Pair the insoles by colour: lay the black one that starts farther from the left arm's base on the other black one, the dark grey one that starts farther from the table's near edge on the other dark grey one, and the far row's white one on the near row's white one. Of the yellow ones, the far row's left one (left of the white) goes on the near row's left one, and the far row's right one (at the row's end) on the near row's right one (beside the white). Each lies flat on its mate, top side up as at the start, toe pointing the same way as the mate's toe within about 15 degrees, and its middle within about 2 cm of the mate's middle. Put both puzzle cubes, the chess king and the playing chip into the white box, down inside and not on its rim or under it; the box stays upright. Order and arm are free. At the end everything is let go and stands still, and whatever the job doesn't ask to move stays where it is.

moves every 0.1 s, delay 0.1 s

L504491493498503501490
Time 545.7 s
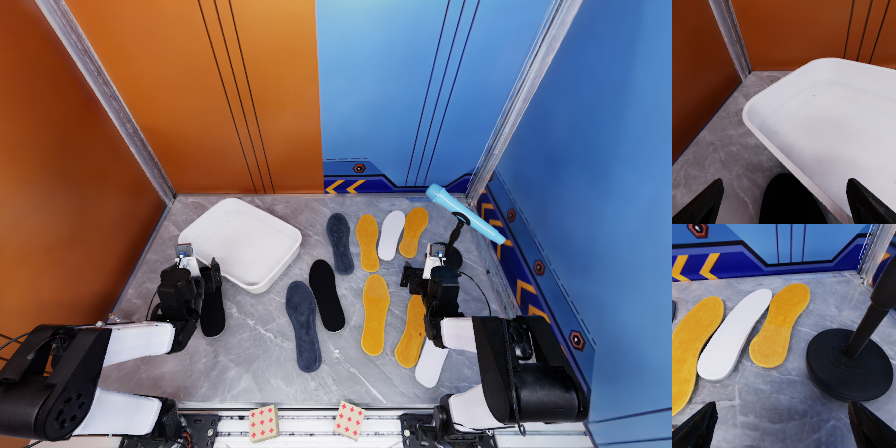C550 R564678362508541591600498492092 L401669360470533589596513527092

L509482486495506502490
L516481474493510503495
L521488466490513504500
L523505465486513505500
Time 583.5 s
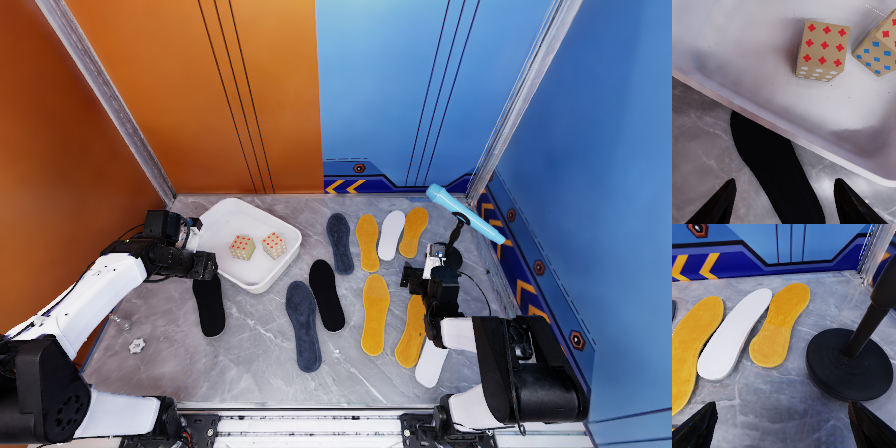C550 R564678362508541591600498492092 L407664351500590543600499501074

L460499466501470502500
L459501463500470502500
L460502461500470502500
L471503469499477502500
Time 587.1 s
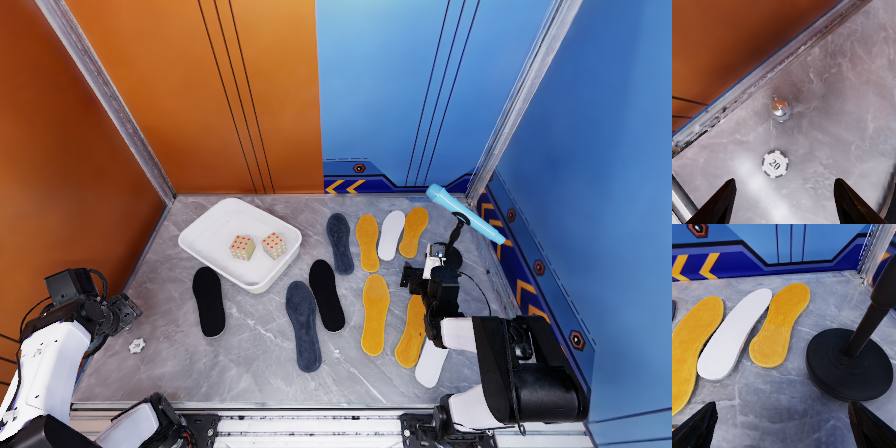C550 R564678362508541591600498492092 L367669315464588529561499579074

L492507505500500500470
L483514510500500500470
L477524515500499500485
L478527518
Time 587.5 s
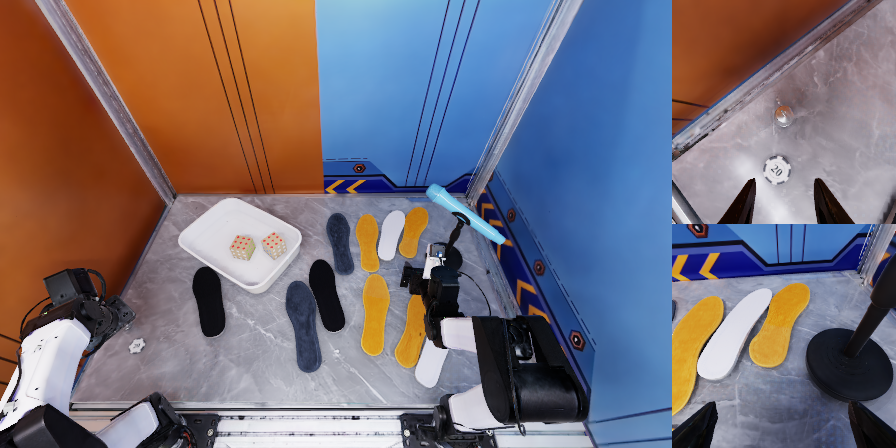C550 R564678362508541591600498492092 L363673316463589527559500581045

L481523519
L486512516503503501500
L489509515503503501500
L492509513503503501500
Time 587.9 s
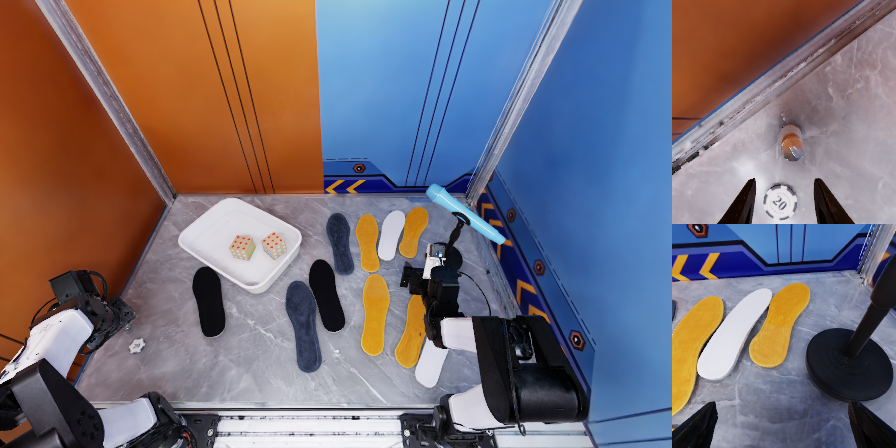C550 R564678362508541591600498492092 L358679319462589527558500581045

L493513512502503500500
L494513509501503499500
L495510508501503499500
L496508508501503499500
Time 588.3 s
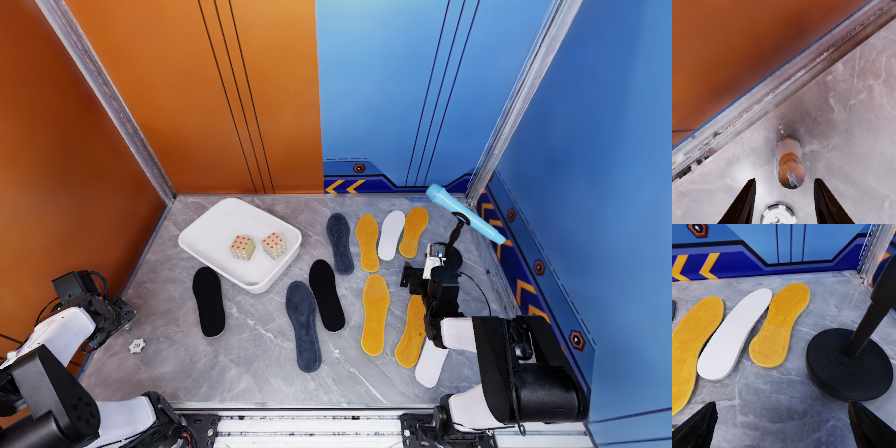C550 R564678362508541591600498492092 L356682321462588527558500581045

L497508508501503499500
L497510507501503499500
L497511507
L498509506
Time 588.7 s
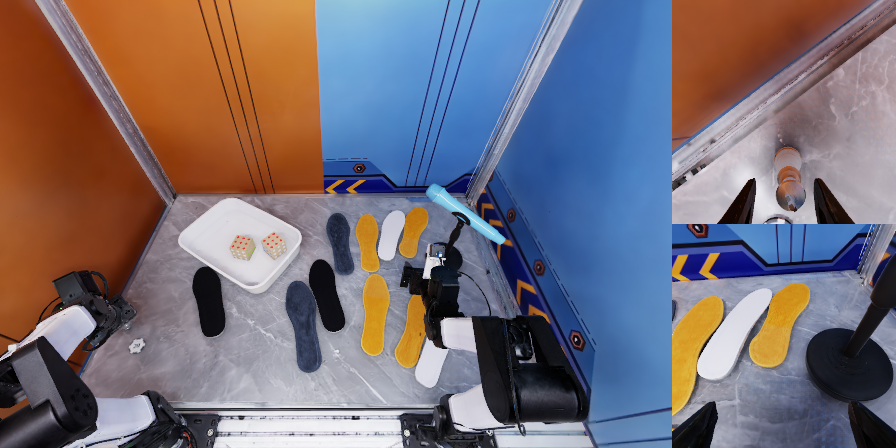C550 R564678362508541591600498492092 L355684322461588528558500581045

L500506505500503498500
L501504504
L501504503
L501503503
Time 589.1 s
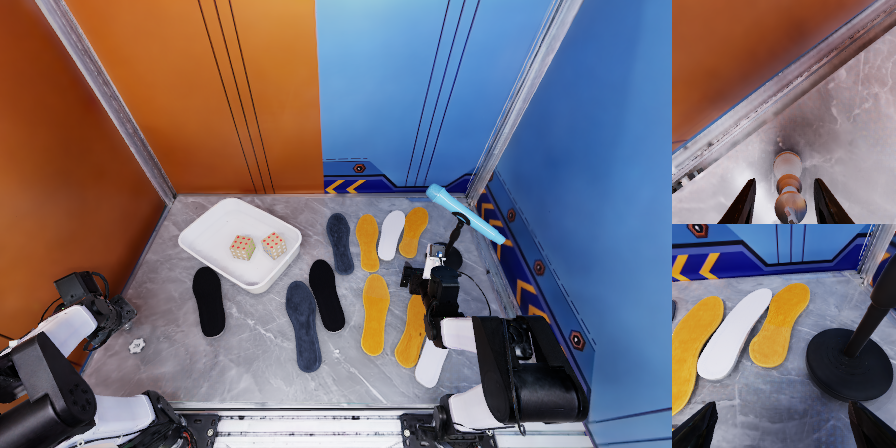C550 R564678362508541591600498492092 L355685323462588528558500581045

L501504503
L501502503
L500500503
L499498503
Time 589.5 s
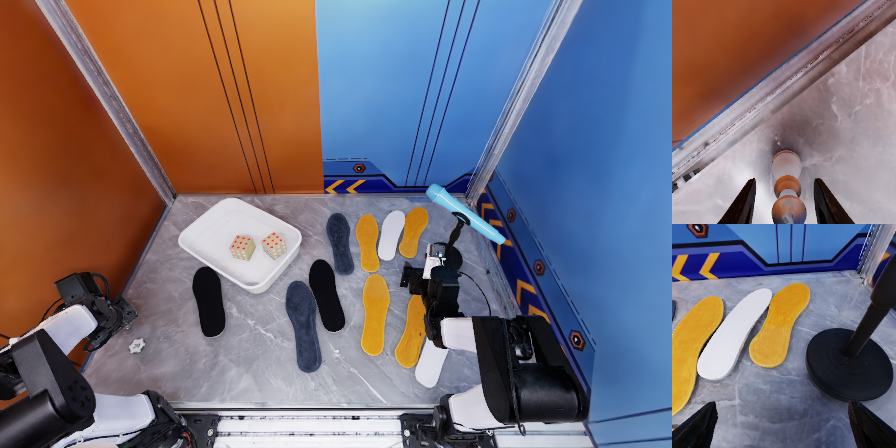C550 R564678362508541591600498492092 L355686323464589528560499580045

L499498503
L498498502
L498497502
L498497502
L498498502
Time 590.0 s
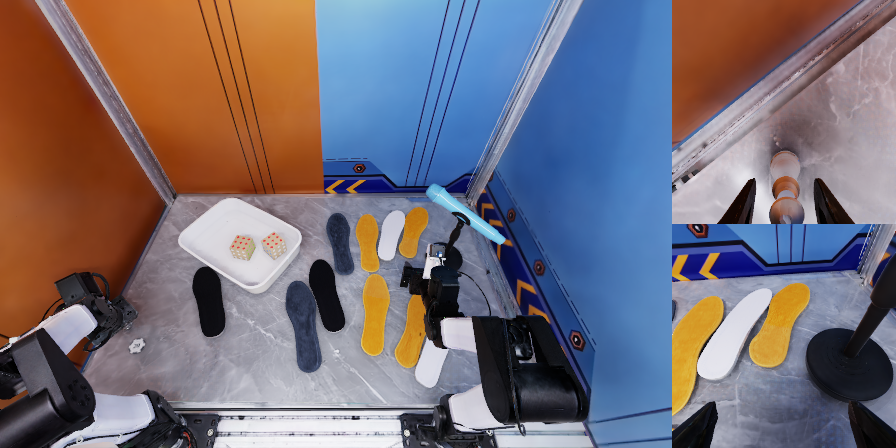C550 R564678362508541591600498492092 L355686323464589528560499580045

hold
hold
hold
L500499500500500500460
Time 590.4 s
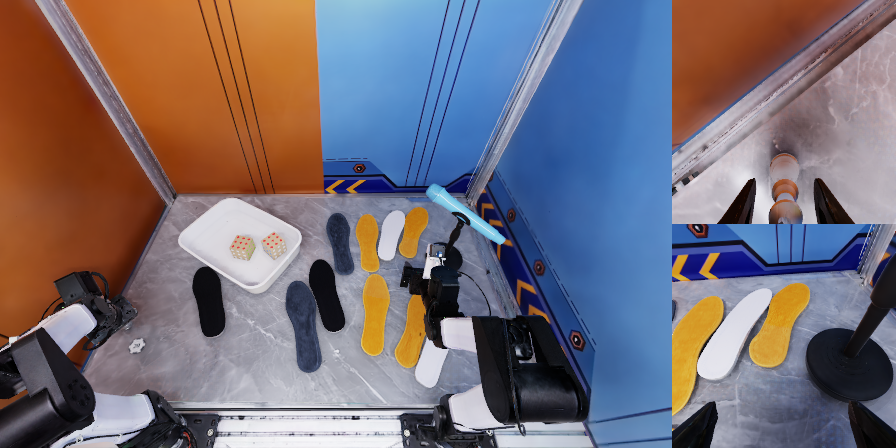C550 R564678362508541591600498492092 L355686324464589528560499580045

L500499501500500500460
L500499501500500500478
L500500500500500500485
L501500499500500500485
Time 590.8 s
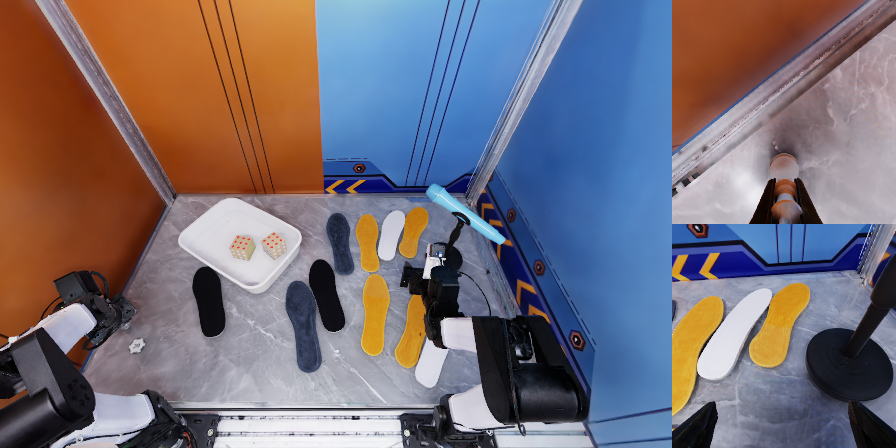C550 R564678362508541591600498492092 L354685324464589529560499580016

L501500499500500500485
L501491499
L501481499
L502465501
L503452502
L513445512500504500490
L524447519498508498490
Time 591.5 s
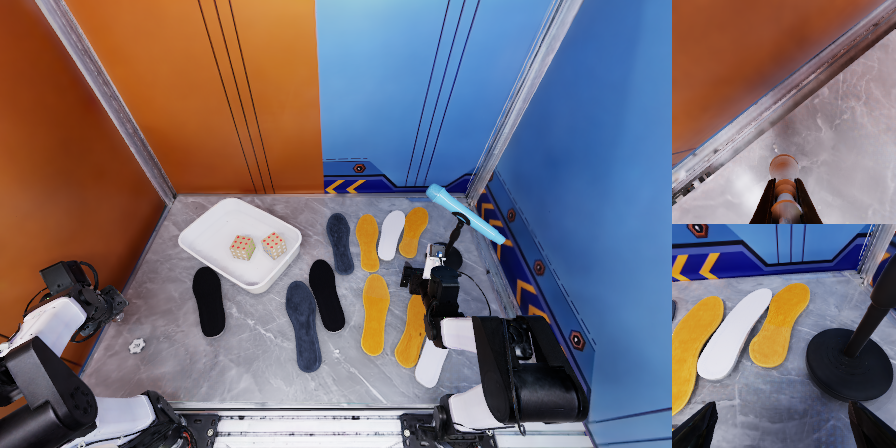C550 R564678362508541591600498492092 L353671327461587532561498579016

L533464525496511497490
L534480523495511497490
L532495521493510497490
L523503512493506497490
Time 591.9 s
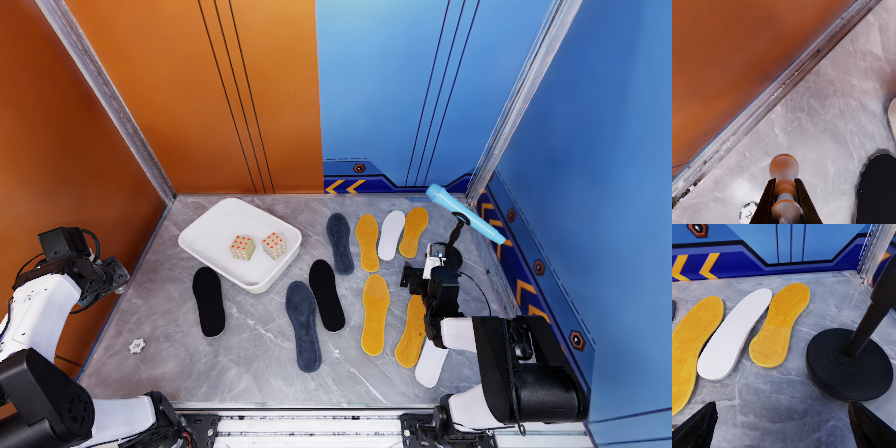C550 R564678362508541591600498492092 L362659339467586538572497569016

L520502516495507498490
L520500521497508500490
L525499530498511500490
L521500524498509500490
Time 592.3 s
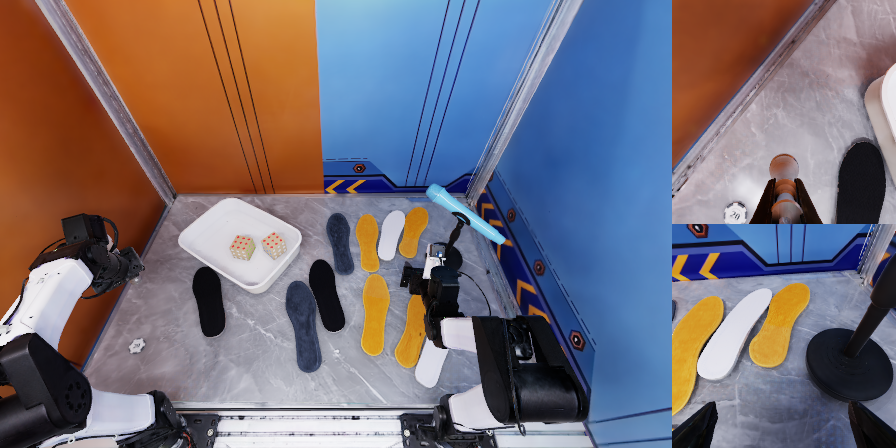C550 R564678362508541591600498492092 L370659349473588539580498560016

L519500524498510500490
L521499526498511500490
L526499533498515500490
L523501525498513500490
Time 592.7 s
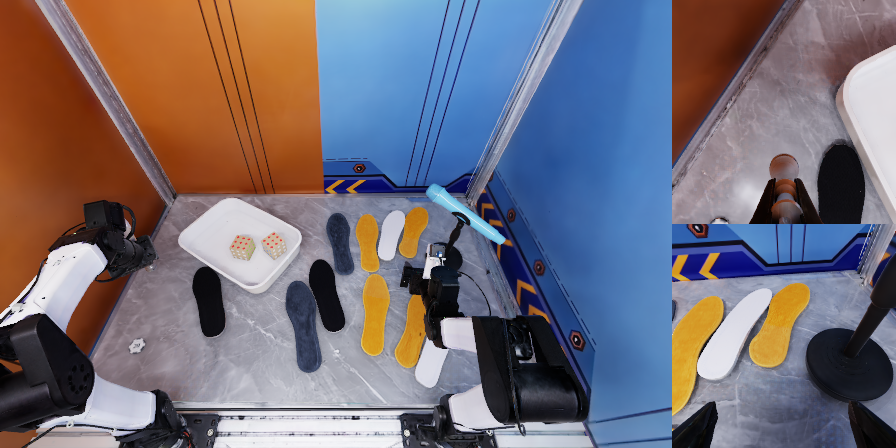C550 R564678362508541591600498492092 L374658358476588541585499552016

L522501524498513500490
L523501526498513500490
L527499534499516500490
L524501526499513500490
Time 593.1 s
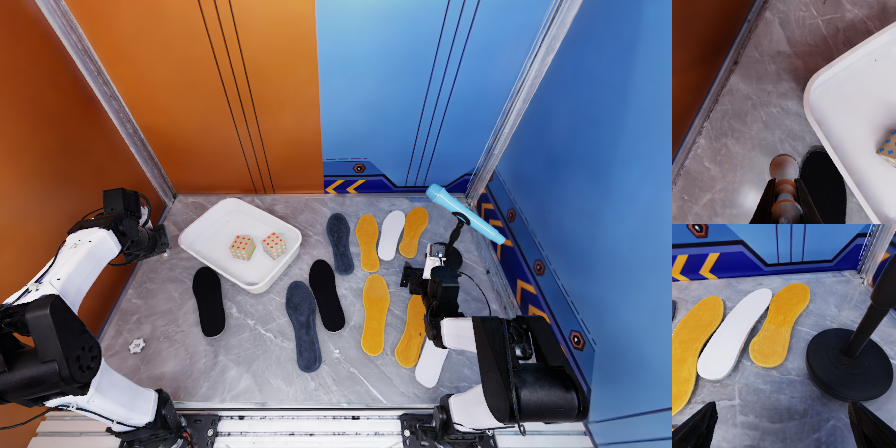C550 R564678362508541591600498492092 L381658368481588544591499541016

L524502524498513500490
L524502526498514500490
L528500533498516500490
L524502524498513500490
